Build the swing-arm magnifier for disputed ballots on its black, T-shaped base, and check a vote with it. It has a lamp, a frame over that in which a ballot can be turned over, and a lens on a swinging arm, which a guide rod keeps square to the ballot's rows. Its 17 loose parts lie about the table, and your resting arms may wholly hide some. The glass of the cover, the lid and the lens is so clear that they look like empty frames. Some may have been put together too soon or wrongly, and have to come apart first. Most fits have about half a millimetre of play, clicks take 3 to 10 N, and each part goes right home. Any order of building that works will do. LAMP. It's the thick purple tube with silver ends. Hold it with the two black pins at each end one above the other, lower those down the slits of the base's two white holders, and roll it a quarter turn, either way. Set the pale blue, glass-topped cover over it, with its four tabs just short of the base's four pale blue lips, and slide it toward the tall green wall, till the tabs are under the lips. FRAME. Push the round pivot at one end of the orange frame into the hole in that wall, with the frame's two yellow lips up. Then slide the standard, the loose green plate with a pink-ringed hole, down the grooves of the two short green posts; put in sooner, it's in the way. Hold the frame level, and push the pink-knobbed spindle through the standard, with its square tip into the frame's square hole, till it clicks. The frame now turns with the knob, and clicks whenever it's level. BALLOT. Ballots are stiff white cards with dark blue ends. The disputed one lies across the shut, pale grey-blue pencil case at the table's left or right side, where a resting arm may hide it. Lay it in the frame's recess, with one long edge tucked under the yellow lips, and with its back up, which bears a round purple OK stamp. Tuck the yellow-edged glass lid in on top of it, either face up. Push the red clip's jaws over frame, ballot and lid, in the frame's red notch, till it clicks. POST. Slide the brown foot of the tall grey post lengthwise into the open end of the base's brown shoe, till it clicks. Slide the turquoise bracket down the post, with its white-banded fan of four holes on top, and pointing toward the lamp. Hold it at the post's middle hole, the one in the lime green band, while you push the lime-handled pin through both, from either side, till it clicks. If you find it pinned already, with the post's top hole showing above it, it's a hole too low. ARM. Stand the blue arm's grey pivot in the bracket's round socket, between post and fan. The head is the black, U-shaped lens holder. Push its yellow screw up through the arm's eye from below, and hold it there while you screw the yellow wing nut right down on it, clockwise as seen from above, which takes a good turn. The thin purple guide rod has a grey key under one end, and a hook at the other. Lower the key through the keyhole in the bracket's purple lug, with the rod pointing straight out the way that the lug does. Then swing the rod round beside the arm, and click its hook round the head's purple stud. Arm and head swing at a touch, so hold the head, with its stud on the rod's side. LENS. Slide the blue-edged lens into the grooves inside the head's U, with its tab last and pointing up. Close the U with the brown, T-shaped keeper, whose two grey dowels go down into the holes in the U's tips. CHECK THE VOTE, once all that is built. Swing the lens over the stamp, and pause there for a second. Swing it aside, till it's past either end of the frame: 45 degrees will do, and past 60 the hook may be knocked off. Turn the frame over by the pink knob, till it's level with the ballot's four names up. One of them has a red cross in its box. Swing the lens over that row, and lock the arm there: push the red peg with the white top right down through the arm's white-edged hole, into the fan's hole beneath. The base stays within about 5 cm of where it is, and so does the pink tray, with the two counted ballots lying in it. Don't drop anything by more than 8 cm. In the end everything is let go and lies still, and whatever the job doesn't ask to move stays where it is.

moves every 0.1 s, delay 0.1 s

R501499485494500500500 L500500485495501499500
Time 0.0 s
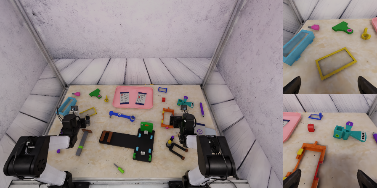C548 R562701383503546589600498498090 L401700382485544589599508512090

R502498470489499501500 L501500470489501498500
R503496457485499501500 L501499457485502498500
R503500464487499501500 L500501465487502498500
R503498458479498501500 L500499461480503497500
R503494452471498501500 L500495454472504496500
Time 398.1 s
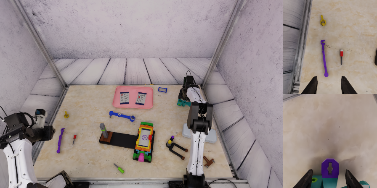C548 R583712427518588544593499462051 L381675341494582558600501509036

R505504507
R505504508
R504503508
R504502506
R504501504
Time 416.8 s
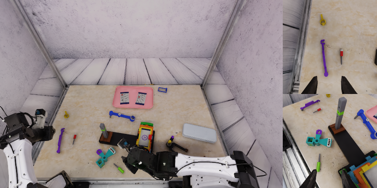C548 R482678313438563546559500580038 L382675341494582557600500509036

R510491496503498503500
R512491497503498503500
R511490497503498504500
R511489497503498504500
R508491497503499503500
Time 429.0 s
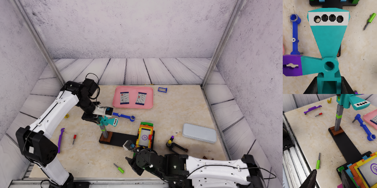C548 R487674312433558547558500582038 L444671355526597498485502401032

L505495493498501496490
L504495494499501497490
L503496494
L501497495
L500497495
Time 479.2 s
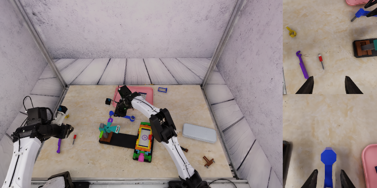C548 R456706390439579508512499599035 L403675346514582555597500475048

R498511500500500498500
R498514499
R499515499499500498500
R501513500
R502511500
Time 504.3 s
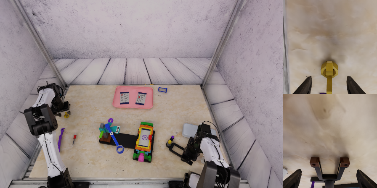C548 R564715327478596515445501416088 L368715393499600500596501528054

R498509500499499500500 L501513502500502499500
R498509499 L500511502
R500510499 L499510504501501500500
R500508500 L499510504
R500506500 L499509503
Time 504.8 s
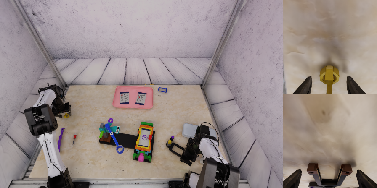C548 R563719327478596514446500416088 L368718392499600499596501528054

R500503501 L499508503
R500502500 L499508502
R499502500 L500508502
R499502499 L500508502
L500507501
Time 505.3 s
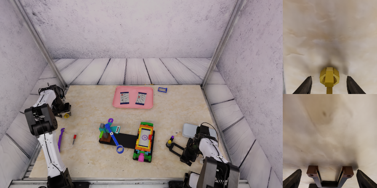C548 R564719327478596515446501416088 L368718393499600500596501528054

L500507501
L500506500
L501504499
hold
hold
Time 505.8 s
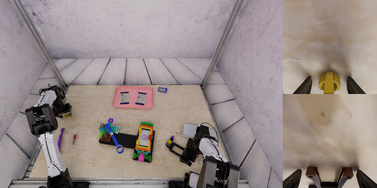C548 R564720327478597514446500416088 L368720393499600499596501527054

hold
hold
R500500500500501500460 L500499500501500500460
R500500500500501500460 L500499500501500500460
R500500500500501500460 L499498500500499501464
R500500500500501500460 L498498499499499501472
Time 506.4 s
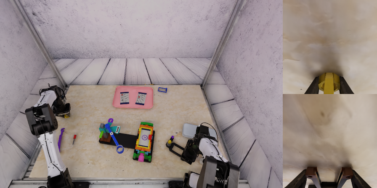C548 R563720327478597514446500416068 L368721393500600500596500527029

R500500500500501500460 L498499499500499501472
R500500500500500500460 L498498499500499501472
L499499499
L499498499
hold
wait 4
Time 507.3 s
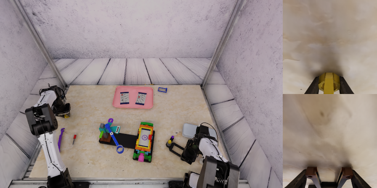C548 R563720327478597514446500416068 L368721393500600500596500527029

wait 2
R500492499 L500489499
R499484497 L501479498
R499478497 L501473498
R500474500 L501468501
R501467501499500500490 L506460501503504498490
R500462498497500501490 L512454499503507496490
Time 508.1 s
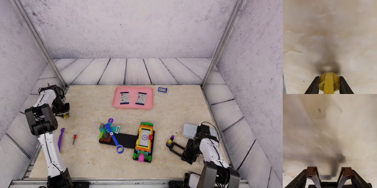C548 R563715326478597514446500416068 L368717391500600497596501528029

R500450498496500501490 L524451493504515492490
R499441497495500502490 L534450489505521489490
R498440495495499502490 L536456485506523487490
R496444491494498502490 L536463485505524487490
R494450487493497502490 L535470486504523487490
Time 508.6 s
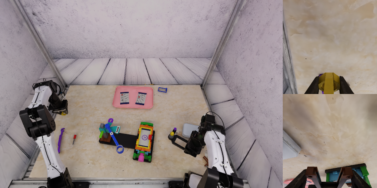C548 R564696330478596514446500416068 L373703387505600500599495514029

R491453489495489500490 L536471484505525486490
R489455493498482497490 L539468479506527485490
R487463496501476496490 L541463476508528484490
R486471497502474496490 L542460477509528484490
R491482496500481498490 L534469485508522487490
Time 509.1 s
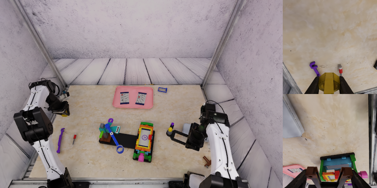C548 R560679330478597511462502408068 L383693378518598500598482487029

R491485496501480497490 L535472484508522487490
R490485497502477497490 L537474481509523486490
R486484498503473497490 L541473476510525484490
R486484499503472497490 L544469475512526484490
R486486498503473497490 L545470477514526483490
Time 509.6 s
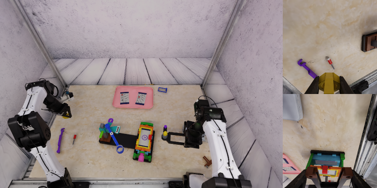C548 R555675329479598507490504401068 L392685370529596501589473463029

R486487498503473497490 L545474477514527483490
R486488497503472497490 L545478479515526483490
R486488498503472497490 L544481480517526483490
R487489498503472497490 L544483481518526483490
R486489498503473497490 L544484483520525483490
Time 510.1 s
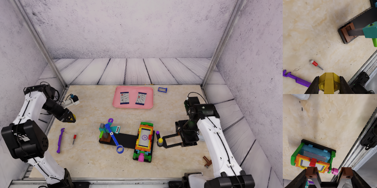C548 R548672329480598502524507403068 L405679359543590502570468437029

R487490497503473498490 L543486484521525483490
R486491497503472498490 L543489484521524482490
R487491496503472498490 L542491484521524482490
R486492496503472498490 L542493484522523482490
R486492496504472498490 L542495482523523481490
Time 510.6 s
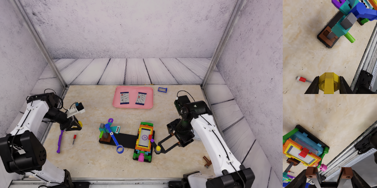C548 R541671328483598498556509417068 L418679348556583502546471416029

R486492496504472498490 L541496481523522481490
R486492496504472498490 L539498480522521481490
R486492497503473498490 L538499479522520481490
R492493498503481499490 L529495488518515484490
R492493497502481499490 L527496486517514484490
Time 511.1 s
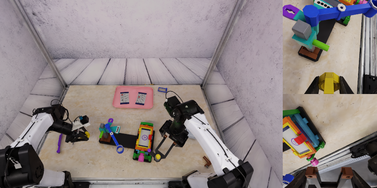C548 R535670326485599496580510441068 L430684336568573500520482404029

R491493495503479499490 L528497484518514484490
R492493495502482499490 L525497485514512485490
R491494495502480499490 L523497485514512485490
R490494495502479499490 L521498486514511485490
R487494493502475498490 L518498489511509487490
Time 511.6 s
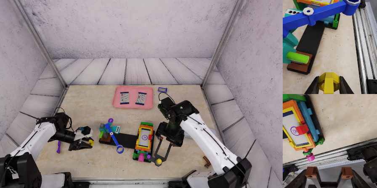C548 R530670324487599496592510461068 L436688328575566499505492400029

R486494492503473498490 L514492496509506489490
R487494492503473498490 L511487505508503490490
R487494492503473499490 L510487505506502491490
R487493492502473499490 L509488504505502492490
R487493492502473499490 L509488504504501492490
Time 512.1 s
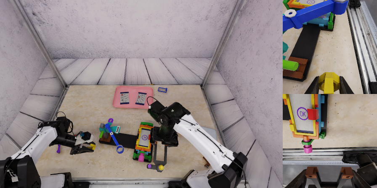C548 R524670321491599495599509493068 L438690325578563498500498400029

R488493491502474499490 L508489503503501493490
R490494491502476499490 L506491503502500494490
R493494493502480499490 L503493503502500496490
R495495495501484499490 L502495502
R495495496501487499490 L500497502
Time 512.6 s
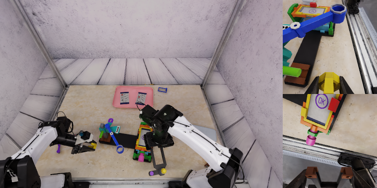C548 R518670317493600494597508523068 L440687325582558499498501400029

R495496495501488500490
R494496495501489500490
R494496496501489500490
R496496498500492500490
R498495500500495500490
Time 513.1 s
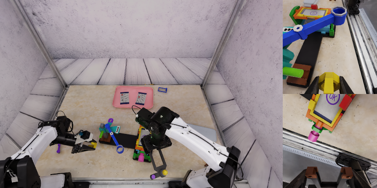C548 R516670315494600494593508535068 L441686326582557500498502400029

R499494501501497501490
R500493501
R500493501
R500494501
R500494501
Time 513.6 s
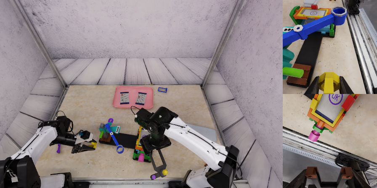C548 R515670315494600494592508538068 L441686326582557500498502400029

R501497500
R502498499
R503499498
R503500498
R503500498
R503500498
R503500498
R503500498
R503500498
R503500498
R503500498
R503500498
R503500498
R503500498
R503500498
R503500498
R502500498
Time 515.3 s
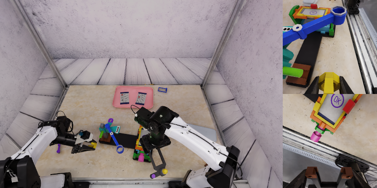C548 R515669316493600495592508539068 L440687326582557499498501400029

R502500497
R498500494500492498490
R494500490500483498490
R489500487501476498490
R487500486501472498490
R487502487501472497490
R487503487500472496490
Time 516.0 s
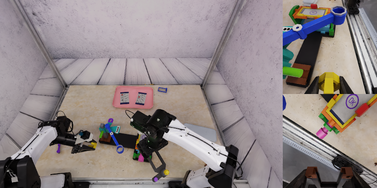C548 R511669312494600496581507559068 L440687326582557499498501400029

R487503487500472496490
R487503487501471496490
R489503486501471496490
R489503485501472496490
R489503486501472496490
